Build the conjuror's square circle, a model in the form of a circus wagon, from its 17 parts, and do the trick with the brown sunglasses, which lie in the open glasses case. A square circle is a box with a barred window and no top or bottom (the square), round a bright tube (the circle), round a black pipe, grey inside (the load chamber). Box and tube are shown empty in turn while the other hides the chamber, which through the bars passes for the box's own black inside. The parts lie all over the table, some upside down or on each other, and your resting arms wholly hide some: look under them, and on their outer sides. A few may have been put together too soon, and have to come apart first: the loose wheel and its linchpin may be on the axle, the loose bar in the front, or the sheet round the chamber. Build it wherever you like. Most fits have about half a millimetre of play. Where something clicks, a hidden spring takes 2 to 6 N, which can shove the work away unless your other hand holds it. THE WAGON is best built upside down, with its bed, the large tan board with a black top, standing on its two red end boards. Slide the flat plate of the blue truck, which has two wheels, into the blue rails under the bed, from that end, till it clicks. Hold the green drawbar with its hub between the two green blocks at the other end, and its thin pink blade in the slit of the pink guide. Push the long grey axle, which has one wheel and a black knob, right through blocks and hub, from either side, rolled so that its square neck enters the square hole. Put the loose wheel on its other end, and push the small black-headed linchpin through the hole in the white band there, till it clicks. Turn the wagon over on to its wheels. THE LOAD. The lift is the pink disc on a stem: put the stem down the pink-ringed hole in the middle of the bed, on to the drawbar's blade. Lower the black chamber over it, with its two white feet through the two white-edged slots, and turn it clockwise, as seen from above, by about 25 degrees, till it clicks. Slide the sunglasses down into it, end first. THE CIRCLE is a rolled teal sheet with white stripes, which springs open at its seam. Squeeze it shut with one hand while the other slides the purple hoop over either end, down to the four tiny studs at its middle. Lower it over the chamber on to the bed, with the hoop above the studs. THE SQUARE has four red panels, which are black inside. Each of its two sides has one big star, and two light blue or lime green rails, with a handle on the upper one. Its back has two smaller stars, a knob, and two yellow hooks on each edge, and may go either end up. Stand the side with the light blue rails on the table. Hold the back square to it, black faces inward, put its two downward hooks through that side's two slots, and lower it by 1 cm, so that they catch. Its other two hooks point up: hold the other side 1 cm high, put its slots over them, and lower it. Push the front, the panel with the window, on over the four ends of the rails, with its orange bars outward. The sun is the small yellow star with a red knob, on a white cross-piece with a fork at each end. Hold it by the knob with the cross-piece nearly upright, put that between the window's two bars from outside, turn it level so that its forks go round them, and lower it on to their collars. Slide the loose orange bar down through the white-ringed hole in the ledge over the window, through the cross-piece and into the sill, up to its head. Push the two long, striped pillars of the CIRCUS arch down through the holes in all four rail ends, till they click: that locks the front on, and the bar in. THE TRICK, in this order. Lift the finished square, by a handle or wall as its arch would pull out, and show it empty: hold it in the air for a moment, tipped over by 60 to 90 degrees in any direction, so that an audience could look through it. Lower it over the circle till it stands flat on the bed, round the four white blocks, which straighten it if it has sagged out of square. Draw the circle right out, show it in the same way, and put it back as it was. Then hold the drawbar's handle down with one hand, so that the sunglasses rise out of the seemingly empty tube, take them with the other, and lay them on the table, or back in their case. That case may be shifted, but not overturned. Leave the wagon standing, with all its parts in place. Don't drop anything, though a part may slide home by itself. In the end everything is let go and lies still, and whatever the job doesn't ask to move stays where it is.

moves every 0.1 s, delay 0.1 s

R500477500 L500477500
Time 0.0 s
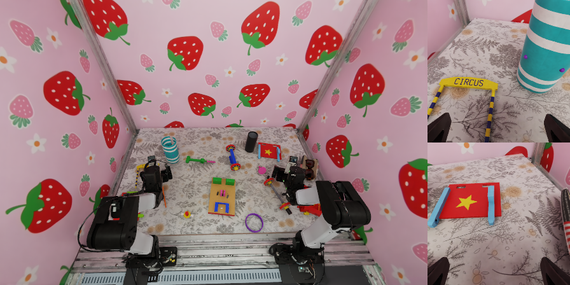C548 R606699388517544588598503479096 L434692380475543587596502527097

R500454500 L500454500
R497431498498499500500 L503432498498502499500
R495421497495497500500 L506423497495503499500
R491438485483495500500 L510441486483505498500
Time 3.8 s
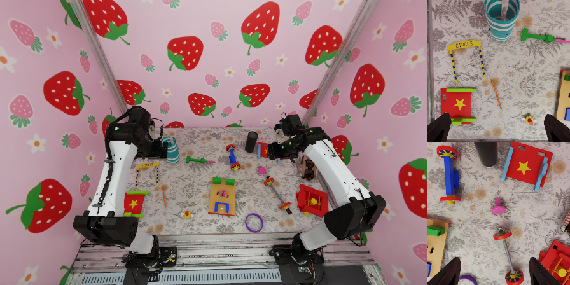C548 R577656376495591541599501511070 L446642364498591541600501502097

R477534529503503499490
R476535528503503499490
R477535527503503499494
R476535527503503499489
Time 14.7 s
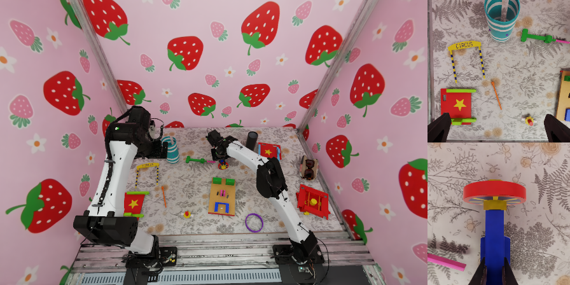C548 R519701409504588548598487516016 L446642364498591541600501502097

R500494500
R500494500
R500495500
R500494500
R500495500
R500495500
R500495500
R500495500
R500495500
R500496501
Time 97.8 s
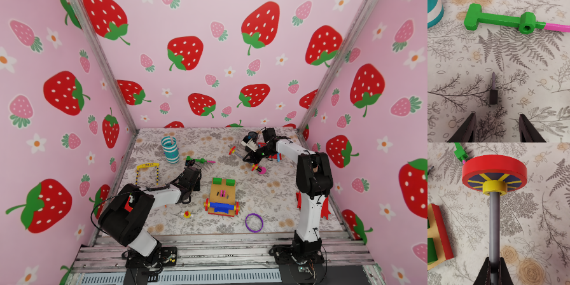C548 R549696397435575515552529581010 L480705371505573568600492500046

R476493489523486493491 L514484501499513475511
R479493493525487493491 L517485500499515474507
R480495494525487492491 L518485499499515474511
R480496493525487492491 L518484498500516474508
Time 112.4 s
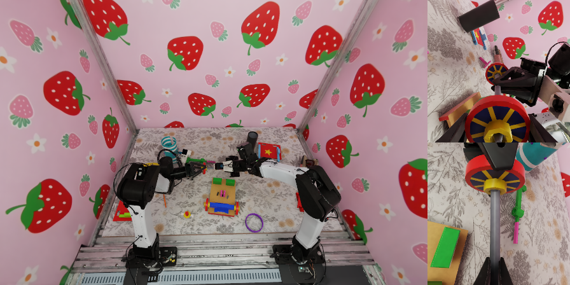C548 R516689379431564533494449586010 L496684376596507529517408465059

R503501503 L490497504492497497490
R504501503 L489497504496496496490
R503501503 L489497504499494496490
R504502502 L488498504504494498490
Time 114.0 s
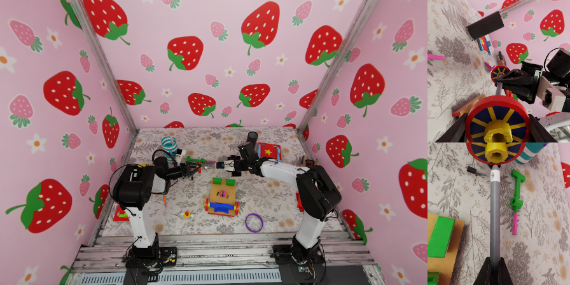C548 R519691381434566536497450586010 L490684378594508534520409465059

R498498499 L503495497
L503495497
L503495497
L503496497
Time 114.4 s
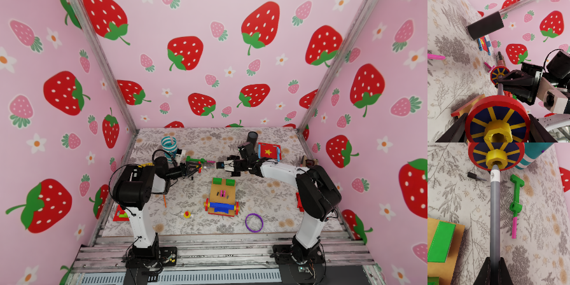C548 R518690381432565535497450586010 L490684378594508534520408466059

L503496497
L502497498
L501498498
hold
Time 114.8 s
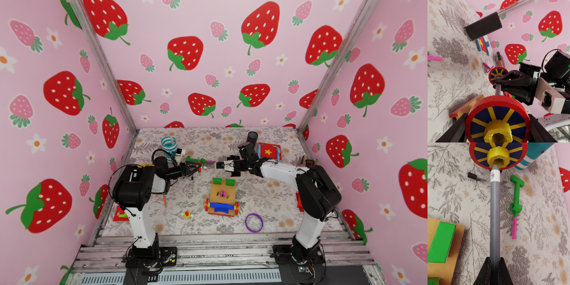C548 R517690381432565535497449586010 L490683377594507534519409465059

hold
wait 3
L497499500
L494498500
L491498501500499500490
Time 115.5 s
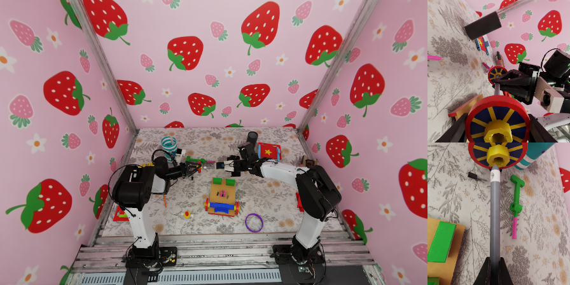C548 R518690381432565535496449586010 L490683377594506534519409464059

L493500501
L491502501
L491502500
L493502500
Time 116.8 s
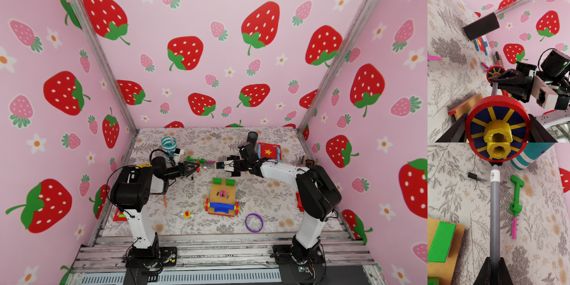C548 R518690381432565535496449586010 L489682376594506534519409464059

L499502501
L499501501
L499501501
hold
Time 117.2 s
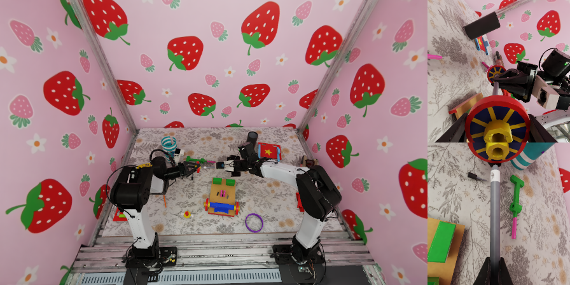C548 R518690381432565535496449586010 L489682376594507534519408465059

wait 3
R500502504500503498491 L496504497499499507490
R500505508500506497491 L493507493498499514490
R501507513501509496491 L493509489497499521490
R500509515500511495491 L494514487496500524490
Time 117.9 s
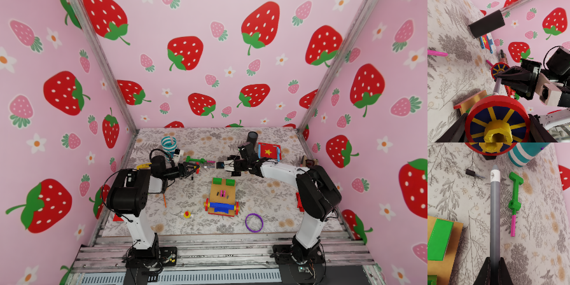C548 R519690382435566538498448586010 L487682375592515535528411464059

R499512522501515494491 L495522486493500526490
R499516529501518492491 L495529483491500526490
R500520536501522490491 L494529481490500527490
R502521539501525489491 L495524481491501527490
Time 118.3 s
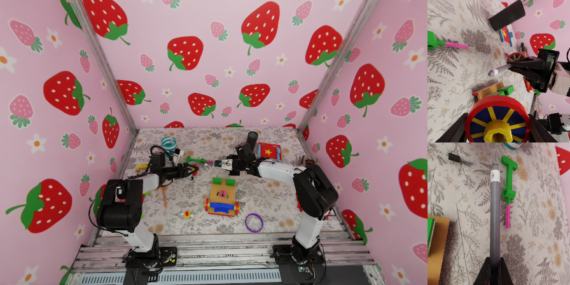C548 R519693387444569546504447585010 L485685373586536536547418468059

R504521538501526489491 L495519482493502527490
R506521535501526489491 L494517483494501527490
R507521532501524490491 L493517483494501527490
R507521529501523490491 L492516484494500526490
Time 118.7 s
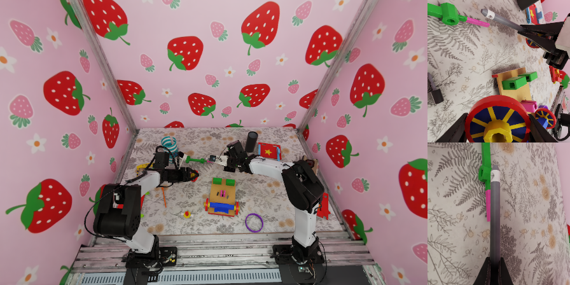C548 R520697397463573558517444581010 L484691368574559532567431472059

R507520527500522491491 L491515485495500526490
R506520525500521491491 L490513486495499526490
R505516517500515493491 L490512487495499527490
R504513509500510495491 L490511488496499527490
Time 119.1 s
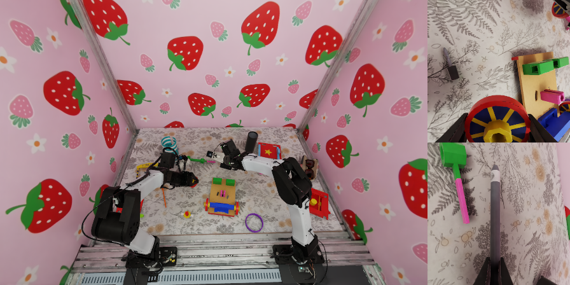C548 R521701405480574564527441577010 L483696362557577528582449474059

R503511504500506497491 L489510488496499527490
R500509504500504498491 L488510487496498527490
R498508503500503499491 L487509489496497525490
R497508503 L487507491496496523490
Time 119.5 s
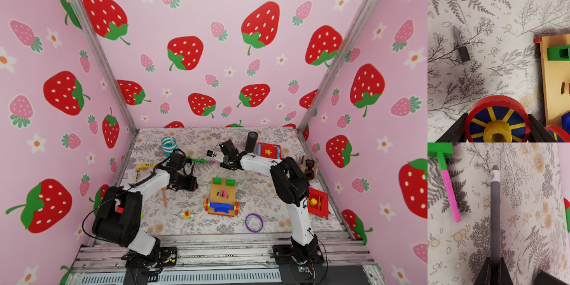C548 R523702406485575565529441575010 L481701358533591524592473473059

R497508502 L488506492496496519490
R498505502 L491505495497496514490
R499501501 L492507495496496513490
R499498502 L493508494496496513490
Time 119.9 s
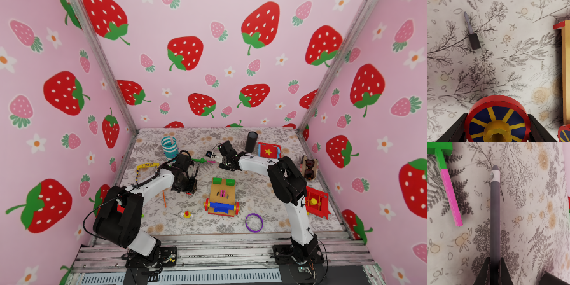C548 R522705406487575565529441575010 L479701356520595523595486474059

R499498501 L494508493496496514490
L494507493496496514490
L495505496497496510490
L495503498498496507490
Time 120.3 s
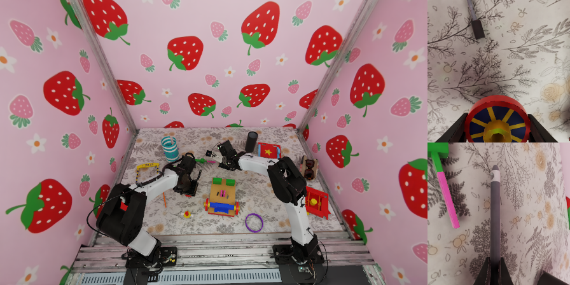C548 R522704407487575565530440574010 L478704354509597521596496474059

L496501499498497504490
L498501499498497503490
L499501499498498503490
L499501499498498502490
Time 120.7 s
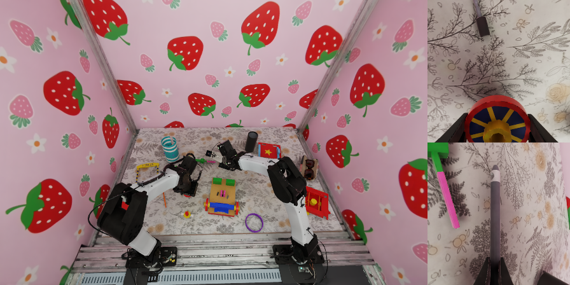C548 R522704407487575565530440574010 L477704354506598521597499475059

L500501499498498502490
hold
hold
hold
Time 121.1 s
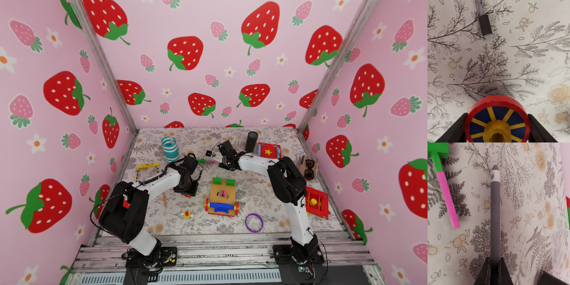C548 R522704407487575565530440574010 L477704354504598519597501477059

hold
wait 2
R500506500 L501505501
R500510499 L501509501
R499513499 L501512501
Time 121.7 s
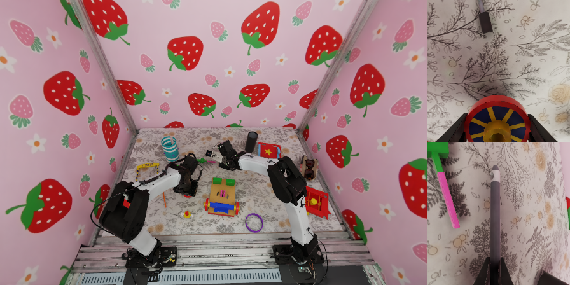C548 R522704407487575565530440574010 L477704353503598519597501477059

R499515499 L501512500
R499514499 L501513499
R500510500 L500513497500500501490
R500509500 L499513497
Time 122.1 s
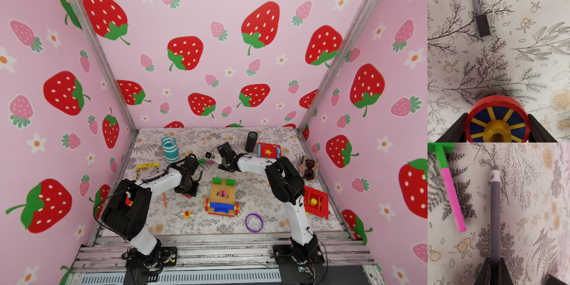C548 R521708406487575565530441575010 L478707354504598519597501477059

R500510500 L499514497
R500509500 L498512497
R501508499 L498510497
R501505500 L498507497
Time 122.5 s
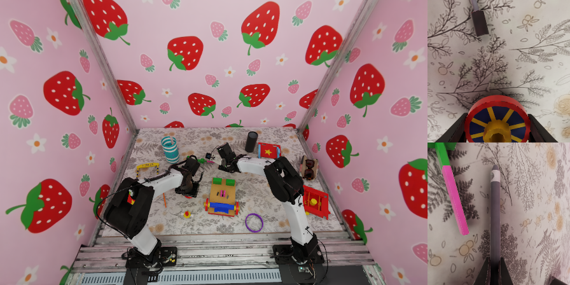C548 R521709406487575565530440575010 L478709354503598519597502477059

R501503500 L498506497
R501503499 L498506496
R501504499 L498506496
R501503499 L498505496
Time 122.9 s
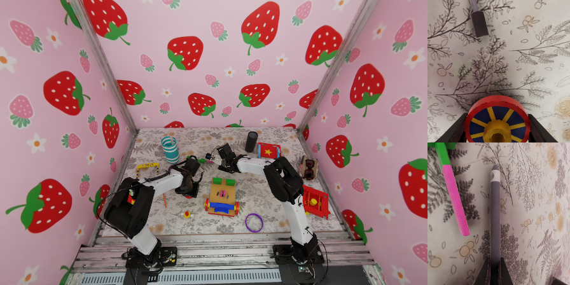C548 R521710406486575565530440575010 L478710354503598520597502477059

L499503498
hold
hold
hold
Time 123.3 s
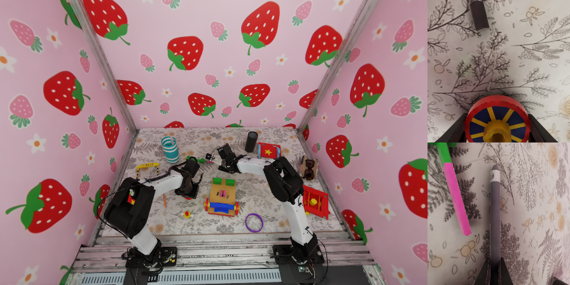C548 R521710406486575565530440575010 L477711353503598519597502477059

L498499501
R500500500 L497499501
R500500500500500500514 L497499501500499500530
R500499500500500500513 L498499501500499500530
R500499500500500500511 L498499500500500500526
L498499500
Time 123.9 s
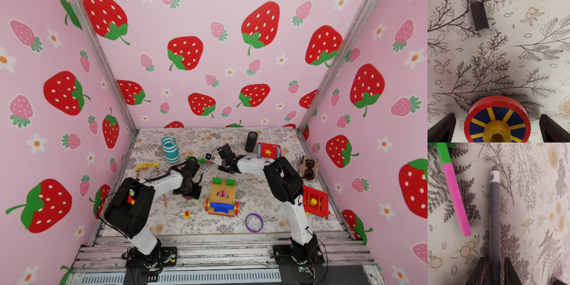C548 R521710406486574565530440574021 L477711354503598519597502477087

L498499500
L498498500
R501497497 L499494499
R502494494 L499491498
R504484486 L499478495
R506473478 L499464494
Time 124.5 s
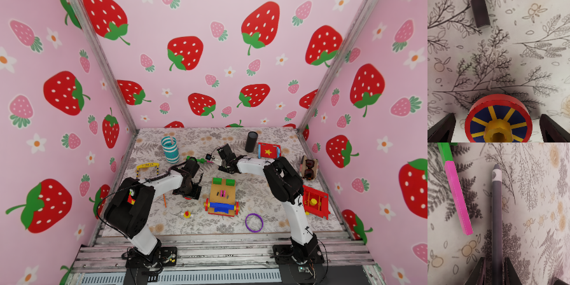C548 R522711405487575565529441575021 L477710352502598518597502477087

R505471482 L501466497
R502473490 L502475500
R501481498 L501489498
R503488499 L500494497
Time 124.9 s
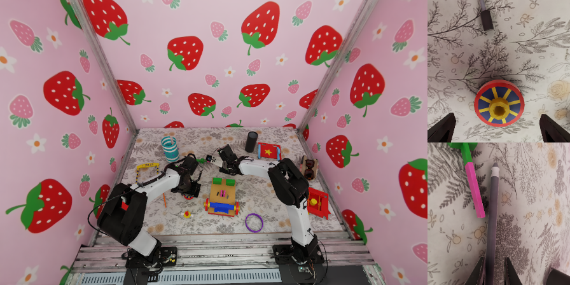C548 R522707401486575564529441575021 L476703352503598519597502477087

R503489499 L501494500
R503488499 L502494502
R502488499 L502494503
R501489500 L502496502
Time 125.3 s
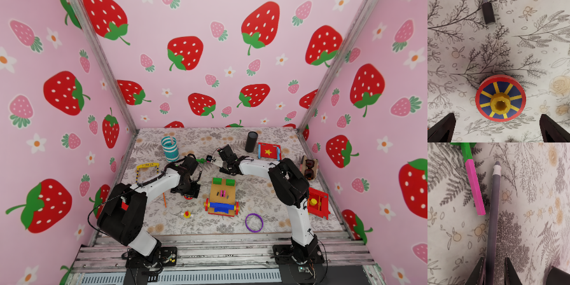C548 R523706401487575564529441575021 L476703351502598518597502478087

R501494500 L502497501
L501498501
R500503499
R500502500
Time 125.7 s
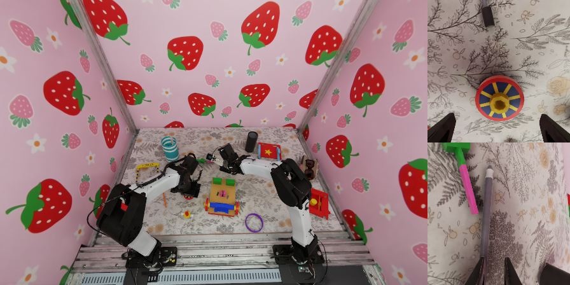C548 R523703401486574565530440574021 L477702352502598519597502478087

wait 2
R503482499499500502500 L489482499505504498500
R507462497498500503500 L478465498510507496500
R512460494495500508500 L472456496512510495500
R513462493494500513500 L471461491510512496500
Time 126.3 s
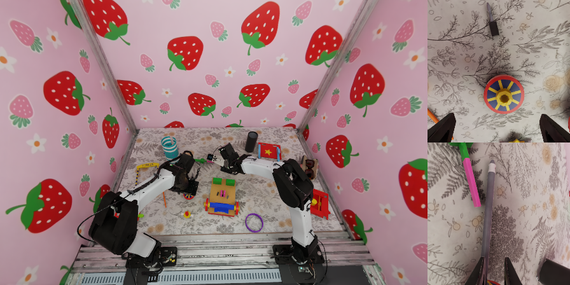C548 R524700399487576564529442576021 L473693353506596528597501476087

R514475494493501515500 L479478487505513498500
R517493490491500515500 L482483486503515499500
R516505485488499515500 L483480487504515498500
R513507485489498514500 L484479489504514497500
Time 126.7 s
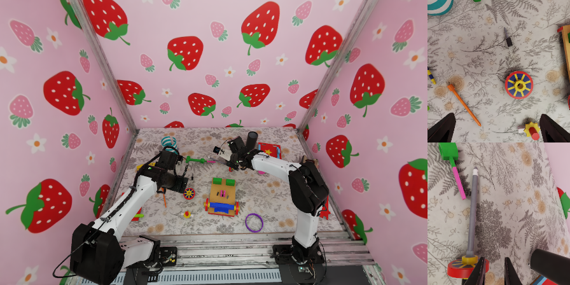C548 R530691397479577561539449577021 L465680352511591540595502469087

R512501488490499516508 L485473491506515496500
R511498488491498517508 L487469493508516496500
R510497490492498517505 L489469495508516496500
R511500489492499518508 L497481496505513496500
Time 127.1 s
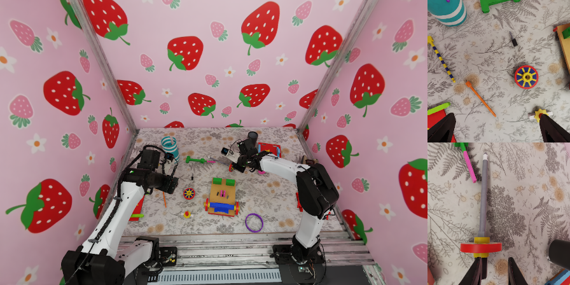C548 R536693392470580552545463581029 L457671349516587546593502462087

R511502489492498519508 L504493497502511497500
R508502490493498517500 L508502498499509497500
R504502493495498515510 L507502499499506497500
R500501496497497513509 L506502501500505497500
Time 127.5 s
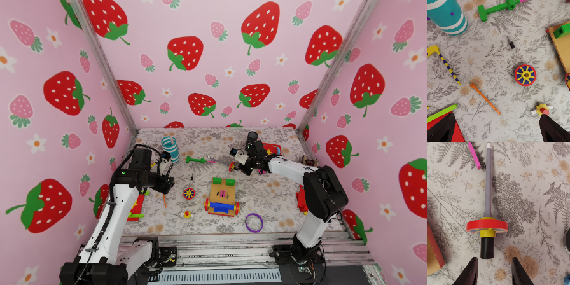C548 R542696388461580546551477583039 L455667348521586548590503456087

R499502496497497512505 L505501502500504498500
R501501498498498511500 L504502502500503498500
R501500499498498510500 L502502502
R500500498499498509500 L501501502
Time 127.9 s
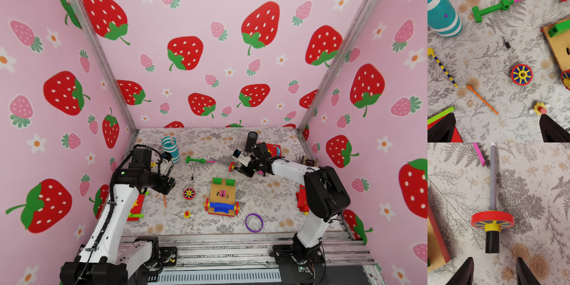C548 R544699386454578542552485584045 L457667348524585546588501453087

R500499499499498509500 L500501502
R501500498499498508500
R500498500500498507500
R498496501500498506500
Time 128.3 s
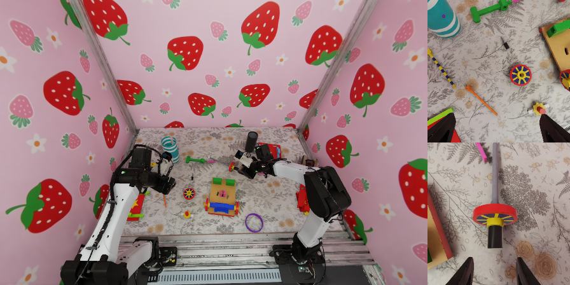C548 R545700385451577541553489584045 L457667348525585546588500452087

R497495501501498505500
R497495502501498504500
R498495502501498504500
R498495502501499504500
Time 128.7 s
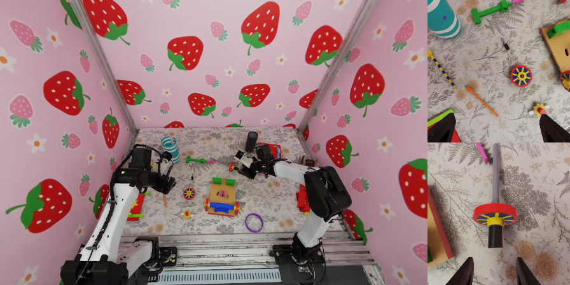C548 R545700385450576540553490584045 L457667349525585547588501452087

R498496501501499503500
R498497501
hold
hold
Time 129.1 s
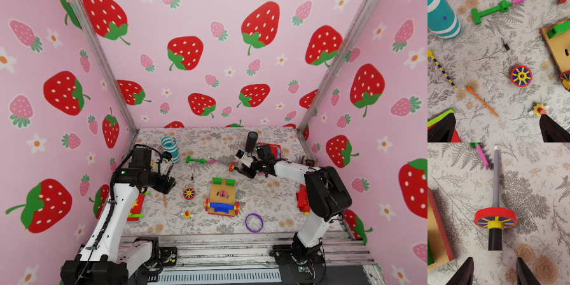C548 R544699386447575540552491585045 L457667349525585547588501452087

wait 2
R497505502
R493509505
R490512506501500499500
R490517507
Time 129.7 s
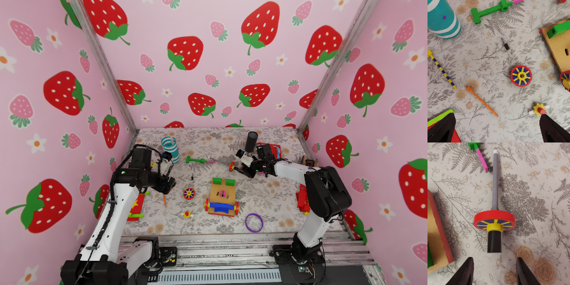C548 R544699387446573542552490585045 L457667349525585547588501452087

R491518506
R491517505
R491515506
R491514507
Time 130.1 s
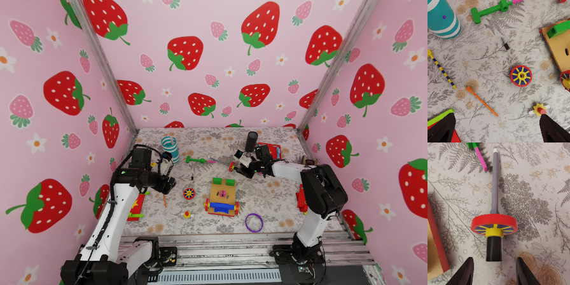C548 R542701388446573541552491585045 L457667349525585547588501452087

R491514508
R491513508
R492510508
R493507508
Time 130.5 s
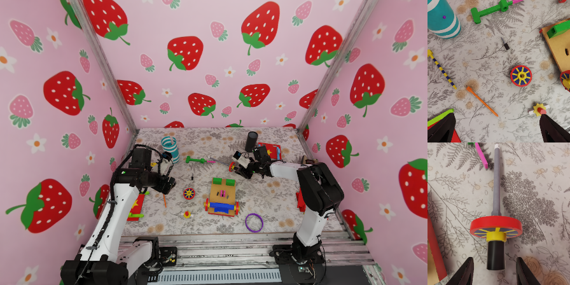C548 R541704388446574541552491585045 L457667349525585547588501452087

R494505507
R495505506
R495506506
R495506505
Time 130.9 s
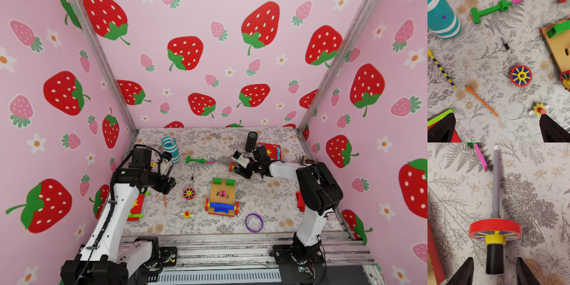C548 R541704389446573541552491585045 L457667349525585547588501452087

R496505504
R498503502
R500501502
hold
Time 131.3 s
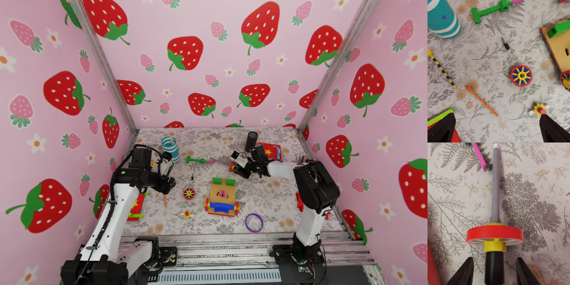C548 R539706390447574541552490585045 L457667349525585547588501452087

hold
hold
hold
R500501499500499500460
R500500499500499500460
